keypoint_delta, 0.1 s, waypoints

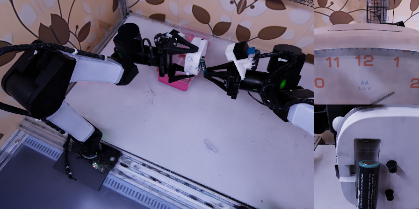R 149 454 375, -90 19 40, 41 0 91, 13. L 95 429 394, 96 -6 -27, -6 -100 3, 92. Camera 701, 0 86 51, 100 1 0

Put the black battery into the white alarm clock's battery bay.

R487503504506500511495500488 L500500500502540499498459502
